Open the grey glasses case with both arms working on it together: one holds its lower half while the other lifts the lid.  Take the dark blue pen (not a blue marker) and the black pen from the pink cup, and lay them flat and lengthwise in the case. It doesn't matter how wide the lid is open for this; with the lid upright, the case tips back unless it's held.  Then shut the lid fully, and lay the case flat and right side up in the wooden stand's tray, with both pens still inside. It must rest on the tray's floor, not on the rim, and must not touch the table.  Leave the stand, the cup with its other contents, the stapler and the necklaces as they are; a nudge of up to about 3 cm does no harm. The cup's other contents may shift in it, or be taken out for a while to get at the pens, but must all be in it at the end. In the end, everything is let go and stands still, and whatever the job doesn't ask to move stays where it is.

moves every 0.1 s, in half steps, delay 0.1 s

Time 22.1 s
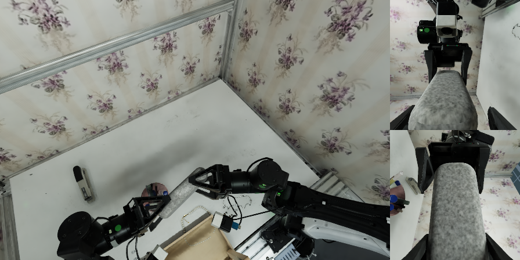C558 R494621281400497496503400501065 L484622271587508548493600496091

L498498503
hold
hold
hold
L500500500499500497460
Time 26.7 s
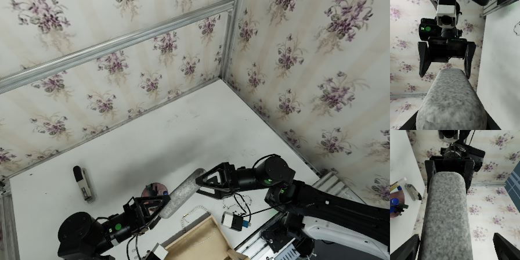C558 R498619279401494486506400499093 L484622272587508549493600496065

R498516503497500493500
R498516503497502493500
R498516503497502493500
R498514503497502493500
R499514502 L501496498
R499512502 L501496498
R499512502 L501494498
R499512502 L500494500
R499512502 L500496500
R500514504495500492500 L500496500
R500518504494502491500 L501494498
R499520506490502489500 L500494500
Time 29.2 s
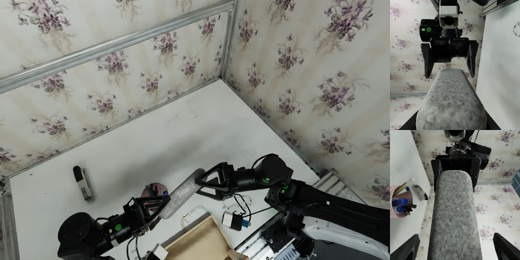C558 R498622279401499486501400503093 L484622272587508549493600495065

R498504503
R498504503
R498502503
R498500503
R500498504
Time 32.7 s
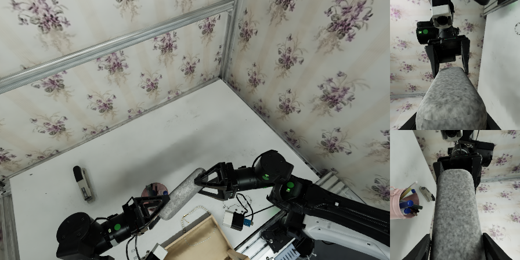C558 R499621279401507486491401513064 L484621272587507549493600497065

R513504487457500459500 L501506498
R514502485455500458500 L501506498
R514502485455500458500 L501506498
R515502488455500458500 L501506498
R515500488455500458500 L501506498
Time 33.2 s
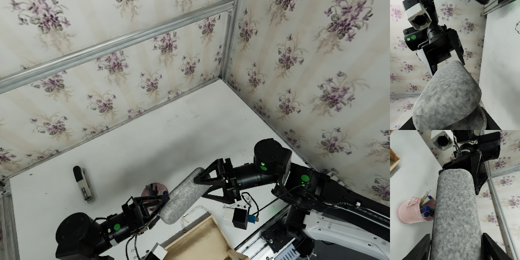C558 R500620277405527482468412536064 L484621272587507550493600498065

R515500488456500461500 L502506497
R515498488456500461500 L502506497
R515498488456500461500 L504506498
R515496488454500460500 L504506498
R515496488454500460500 L504506498
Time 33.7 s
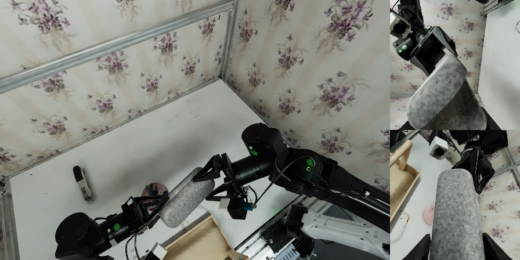C558 R501618276414543473449433555064 L484621272586507550493600498065

R515494488454500460500 L505506496
R515494488454500460500 L505506496
R515492488454500460500 L505506496
R515492488458500462500 L505506496
R515494488460500466500 L505506496
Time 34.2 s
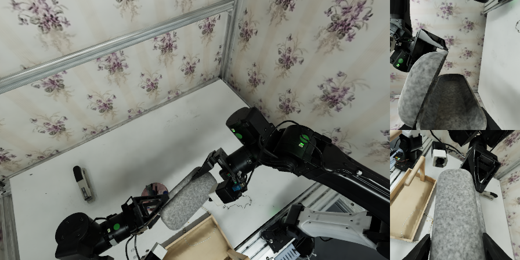C558 R502615276426554461437462567064 L483621272586507550493600498065

R514496490467502473500 L505506496
R512498488473502479500 L503506495
R512500488479502485500 L503506495
R511502490483502489500 L502506497
R510502492486502492526 L502506497
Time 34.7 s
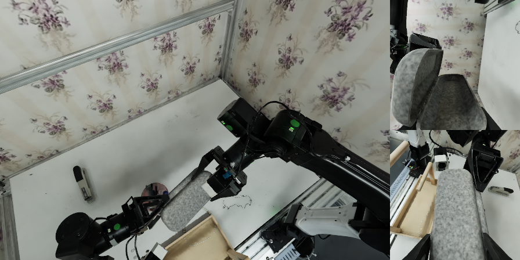C558 R502614276433558454433479571064 L484621272586507550493600497065

R510502492488500493526 L501504498
R508502491490500494515 L501504498
R507502488491498495500 L498504499
R507504488491498495500 L498504499
R508504486493496496500 L498504499
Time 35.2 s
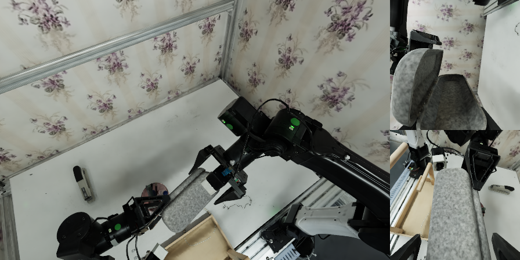C558 R502614276432558454434481573089 L484621272587507549493600497065

R507504488493496496500 L497504501
R508504486493496496500 L497504501
R507504488493496496500 L498504499
R507504488493496496500 L498504499
R507504488493496496500 L498504499
R507504488493496496500 L497504501
R507504488493496496500 L498504499
R507502488494496499500 L498504499
R505500489496496500500 L497504501
R503498492 L498504499
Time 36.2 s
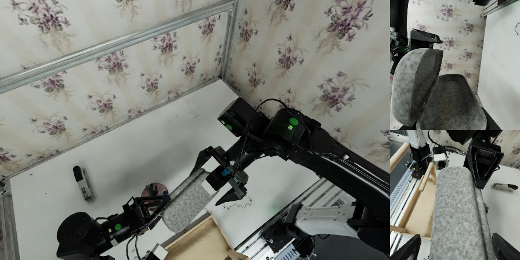C558 R503615276434558453434484573089 L484621272587507549493600497065

R503496492 L498504499
R501496494 L498504499
R500496493 L497504501
R499496494 L497504501
R499496494 L498504499
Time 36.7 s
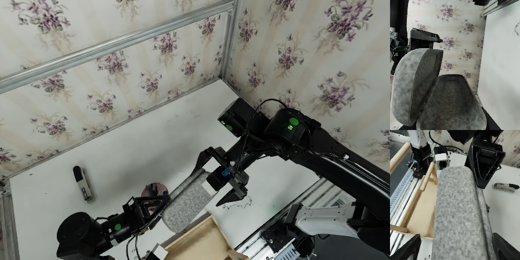C558 R503615275434559453434485573089 L484621272587507549493600497065

R499496494 L498504499
R499496494 L497504501
R499496494
R500496496
R500498496
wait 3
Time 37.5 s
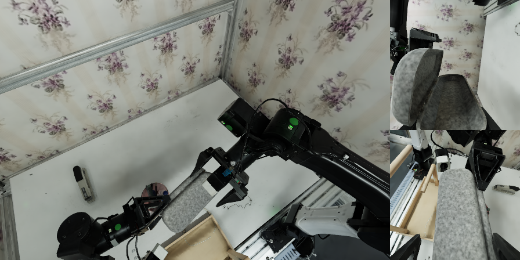C558 R503614275434557451433484573089 L484622272587507549493600497065

R507494504499502502500
R514488511
R525466527501508503500
R535446538504512505500
R529454530502510504500
R508454526500514500500
R486452527498518496500
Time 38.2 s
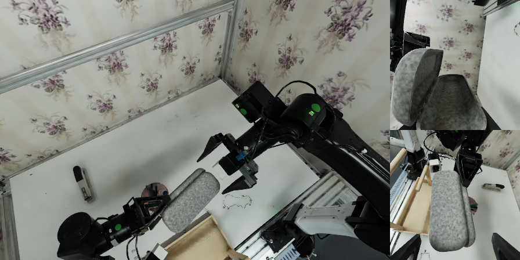C558 R507606282428556458439479576089 L484622272587507549493600497065

R473444535499524497500
R458466545497530489500 L501500498498498499490
R446494553495534481500 L500500496497498498490
R431512563494536475500 L500500496495496497490
R447518555495530481500 L499494497
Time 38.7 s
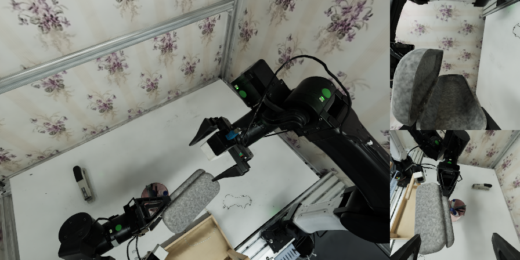C558 R500597288425556465448481583089 L484623271587508549494600495065

R449526553498530480495 L501490494493494493490
R447530552500530481495 L502484489489492491490
R432532557501530479492 L502482485486492489490
R448530550503526483492 L503474488492494490490
R449538548503526480492 L505474484488492488490
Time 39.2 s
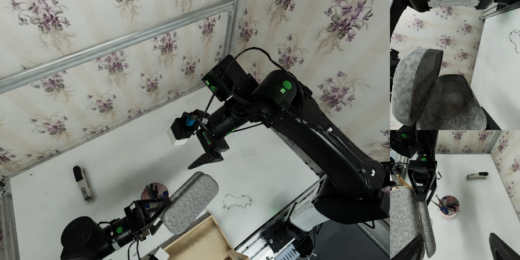C558 R488602296428564472457491590081 L484625270586509550498599486065

R448542546503528480492 L504480482484490483490
R436548547504530479492 L506482478481488481490
R452544539502524482492 L505476484488490485490
R455552535504526479492 L503472488488490485490
R456556529505526477492 L503474488484490483490
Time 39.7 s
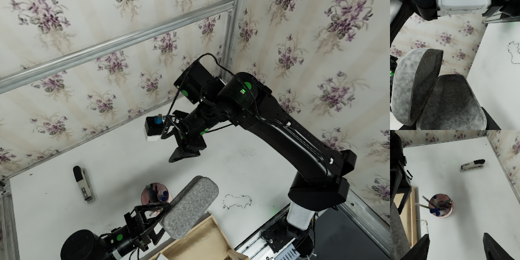C558 R478611301434572478466498594066 L485625266584508553508596473065

R448564524506526475492 L503480483482488480490
R460554520504522479492 L504478486486490484490
R472564511504520474492 L503476488487490483490
R481568500505520470492 L503474488485490482490
R480574490506518468492 L503480483483488478490
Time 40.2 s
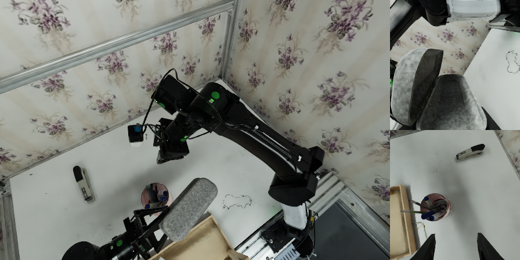C558 R470621302442580483474502597051 L486625264582507557519590462065

R482584480506514464492 L503480483480488476490
R489590477505514461492 L502478485479486473490
R497580482506512464492 L501476487483486475490
R498576485507512466492 L501478487479486473490
R496572488509510470492 L500478486475484468490
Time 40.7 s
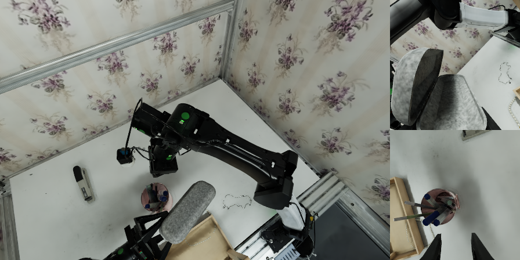C558 R466637295460590483478508597036 L486627260579506561534579448065

R491566495509510475492 L500480486473482464490
R491562499508510479492 L499482483472482462490
R491550506508510484492 L498480485470482460490
R492540509508508486492 L495480485471482459490
R494532510508506491493 L496480483471482459490
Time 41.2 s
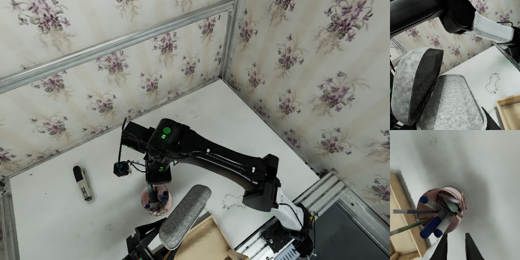C558 R465647291471594484480511598021 L487629256575504566553556436065

R496526510507506493500 L494484482471482459490
R499518509507506493500 L493486484472482457490
R501518510507506493500 L493488484472482457490
R501518510507504493500 L492490486474482458490
R502516508506504494500 L491484488479484461490
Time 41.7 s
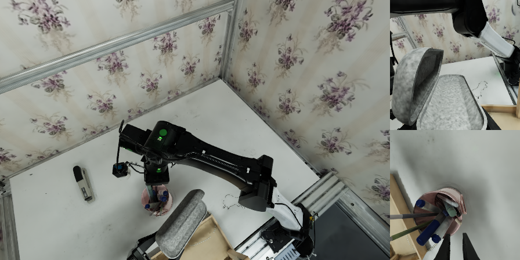C558 R464649291472595484482511598016 L487632251570504572568526432065

R502514508508504495500 L491482492483486466490
R501512510508504495500 L490484494486486470490
R501512510508504495500 L493486493487488471490
R501512510508504495500 L493486493491490476490
R501512510508504495500 L493484496494490480490
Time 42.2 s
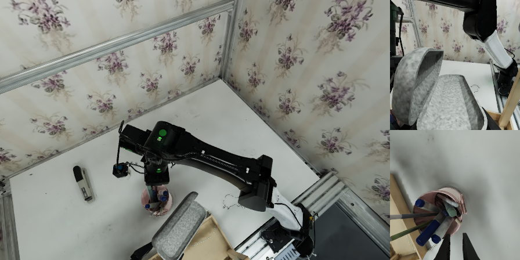C558 R464650291473595484482511598016 L486634249565502576576502434065

R501512510508504495500 L492480497498492485490
R501512510508504495500 L494478499502492489490
R501512510508504495500 L494478501507494493490
R500510507507504497500 L494478501508494495490
R499510506 L496476502509496496490
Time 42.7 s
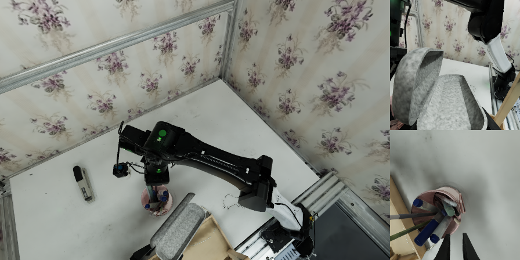C558 R464650292473595486483509598016 L486635248564503577577492437065

R500510504 L496472502511496497490
R498504503 L496472502513496498490
R499504502 L496472502512496500490
L496472502512496500490
L496472502512496500490
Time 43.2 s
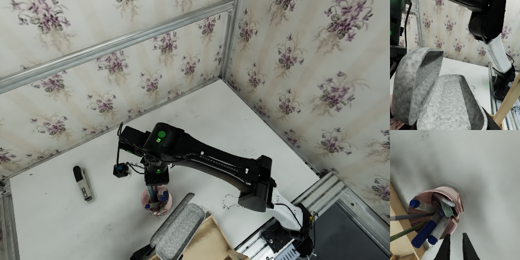C558 R464651292474596488484508598016 L486636248563503577577491437065

L496472502512496500490
L496472502513496498490
L496472502513496498490
L497472501512496500490
L499472502512498500490
L499474502512498500490
L499476502512498500490
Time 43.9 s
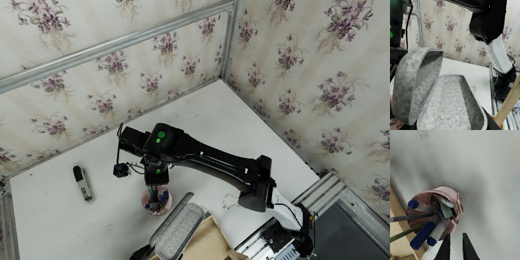C558 R464651292474596488484508598016 L485635248563503578578491438065

L499476502512498500490
L499476502512498500490
L499476502512498500490
L499476502512498500490
L500478500510498499490
L500482500507498500490
L500486500
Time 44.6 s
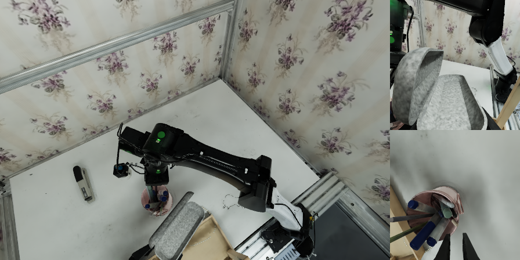C558 R464652292474596488484508598016 L486634248562500578578493438065

L498490499
L498490499
L498492499
L500492500
L500492500
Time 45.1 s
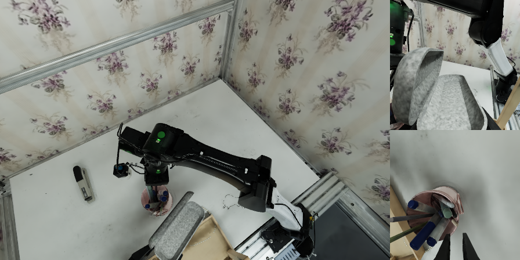C558 R464652292474596488484508598016 L486633248562500578578494438065

L499492502
R500502500 L500492500
R499504497 L500492500
R495508497500498500500 L500492500
R490506496 L500494500
R489506498 L498494499
R488510500 L498492499
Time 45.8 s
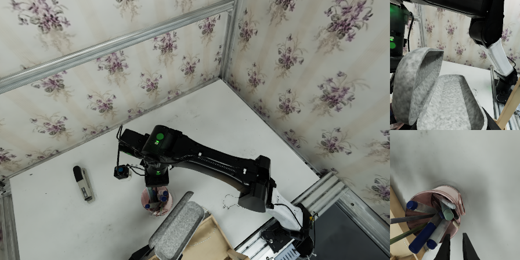C558 R464653292476596487483509598016 L486633248562500578578494438065

R488516500 L500492500
R488512500 L500494500
R486512500501498503500 L499494502
R484512499501498506500 L499494502
R484512499 L499494502
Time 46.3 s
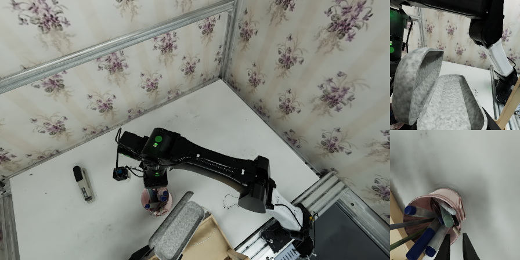C558 R462655291475596488483508598016 L486633248562499578578494438065

R484512499 L499494502
R484502499501498506500 L499494502
R483504501501498506500 L499494502
R485506502 L499494502
R487508502 L500494500
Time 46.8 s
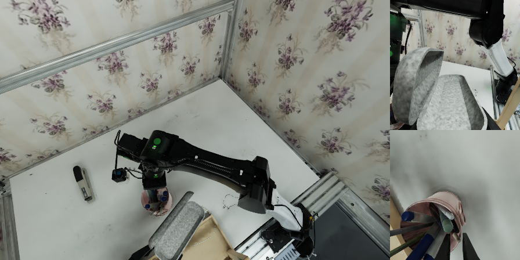C558 R461657291473596488482507598016 L486633248562499578578494438065

R492512502 L500494500
R494516501 L500496500
R497516501 L499496502
R497508501500500500500 L499494502
R496500502 L500494500
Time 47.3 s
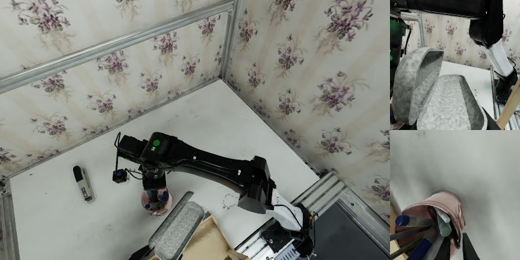C558 R461659291474596488482508598016 L486633248562499578578494438065

R496498502 L500494500
R496498502 L500494500
R496500502 L500494500
L500494500
L500494500
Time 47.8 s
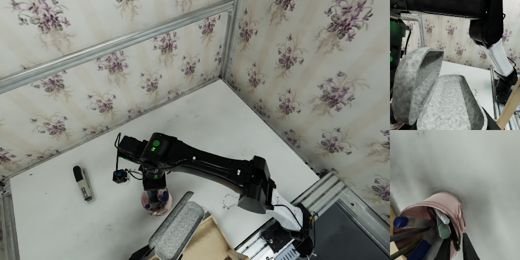C558 R461660291474596488482508598016 L486633248562499578578494438065

R499496502 L499494502
R499496502 L499494502
R499496502 L500496500
R497492501
R497492501
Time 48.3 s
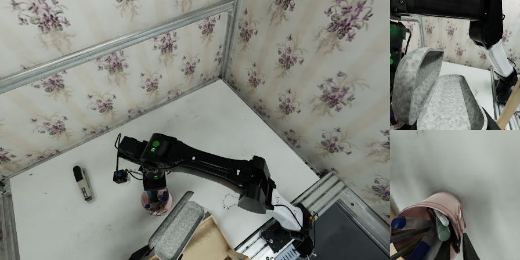C558 R461661291475596487482508598016 L486632248562499578578494438065

R499492502
R497492501
R499492502
R499492502
R499492502
R497490501
R499490502
R499490502
R499492502
R497490501
R499492502
R499490502
R497490501
R499490502
R499490502
R497490501
R497490501
R499490502
R499490502
R499490502
R499490502
R497490501
R499490502
R499490502
R497490501
R499490502
R499490502
R499490502
R499490502
R499490502
R499490502
R499492502
R497490501
R497492501
R499492502
R499490502
R500488500500500500500
R500488500
R499488502
R500496500
R503504499
R502506501
R502506501
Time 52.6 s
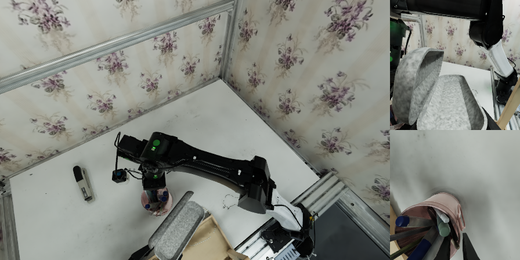C558 R460659291474596488482508598016 L486632248562499578578494438065

R503508499
R503506499
R502506501
R502506501
R502506501
R502506501
R502506501
R502506501
R501506498
R501506498
R500506500
R500506500
R500506500
R500506500
R500506500
R500506500
R500506500
R500506500
R500506500
R500506500
R500506500
R500506500
R500506500
R500506500
R500506500
R500506500
R500506500
R500506500
R500506500
R500506500
R500506500
R500506500
R500506500
R500506500
R500506500
R500506500
R500506500
R500506500
R500504500
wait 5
R500498500500500500495
R499498502500500500495
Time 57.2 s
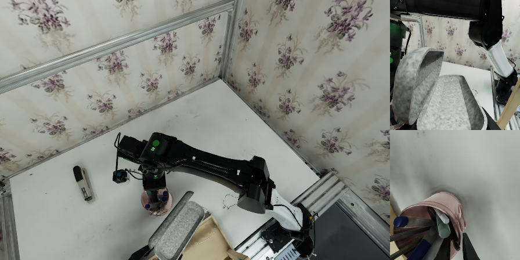C558 R461660291475596487482508598015 L486632248562499578578494438065

R499498502500500500493
R499498502500500500494
R500500500500500500495
R500500500502498501495
R500500500501498503495
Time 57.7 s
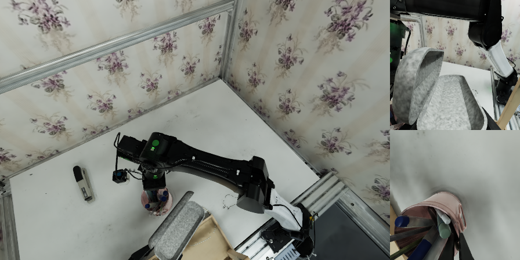C558 R460660291475596487482508598007 L486632248562499578578494438065

R500500500499500502505
hold
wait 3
R502490504
R506482506
R508464510501498506500
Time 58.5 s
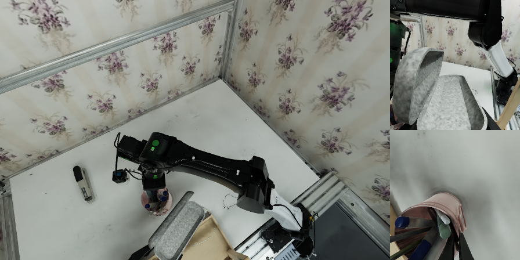C558 R460660291474596487482508598007 L486632248562499578578494438065

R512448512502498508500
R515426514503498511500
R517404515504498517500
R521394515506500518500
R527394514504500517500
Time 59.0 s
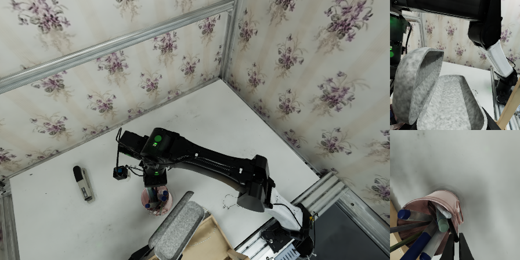C558 R462656293473596488482507598007 L486632248562499578578494438065

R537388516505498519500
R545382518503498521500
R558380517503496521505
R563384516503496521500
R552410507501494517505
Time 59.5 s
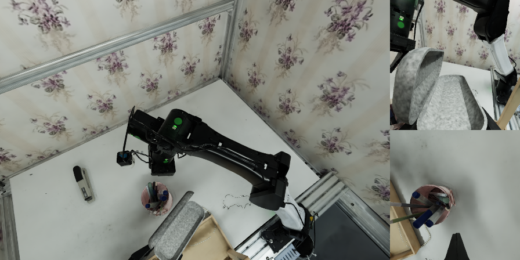C558 R468638298464593492483502599000 L486632248562499578578494438065

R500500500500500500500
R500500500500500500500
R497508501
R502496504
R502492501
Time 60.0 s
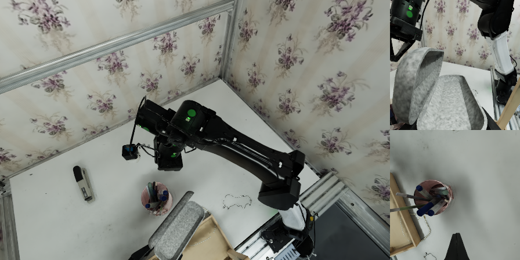C558 R471634299461592492483501598000 L486632248562499578578494438065

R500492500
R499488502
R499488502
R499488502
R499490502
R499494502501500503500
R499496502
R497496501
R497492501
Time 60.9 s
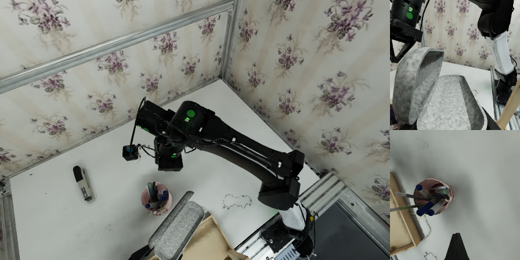C558 R471635299462592491483502598000 L486632248562499578578494438065

R497488501
R497488501
R497488501
R497488501
R499488502
R499488502
R500488500
R500490500
R500490500
R500488500
R500486500
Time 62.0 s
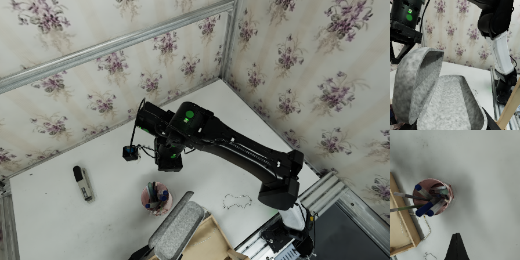C558 R471636299463592491483502598000 L486632248562499578578494438065

R500486500
R500486500
R501486498
R501486498
R501486498
R501486498
R501486498
R501486498
R501486498
R501488498
R500490500
R500494500
hold
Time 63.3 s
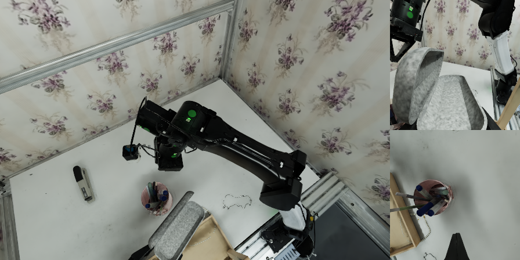C558 R471634299461592492483501598000 L486632248562499578578494438065

hold
R497504501496498500514
R496508500493496500509
R492522497483490501513
R490540496473486502506
R484560495462482505506
